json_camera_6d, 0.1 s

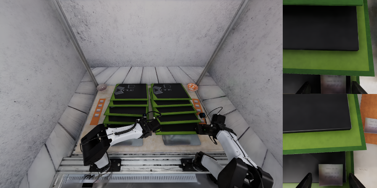R 444 269 738, -1 27 96, 100 0 1, 56. L 20 277 739, -3 27 96, 100 1 2, 56. Camera 801, -1 -66 -75
{"right": {"position": [0.444, 0.269, 0.738], "rotation": [-0.001, -0.962, 0.272, 1.000, 0.001, 0.006], "gripper": 0.056}, "left": {"position": [0.020, 0.277, 0.739], "rotation": [0.008, -0.963, 0.270, 1.000, 0.015, 0.023], "gripper": 0.056}}

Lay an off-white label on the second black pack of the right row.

{"right": {"position": [0.446, 0.263, 0.733], "rotation": [-0.003, -0.965, 0.263, 1.000, -0.003, 0.001], "gripper": 0.057}, "left": {"position": [0.024, 0.269, 0.734], "rotation": [0.003, -0.965, 0.261, 1.000, 0.006, 0.011], "gripper": 0.057}}
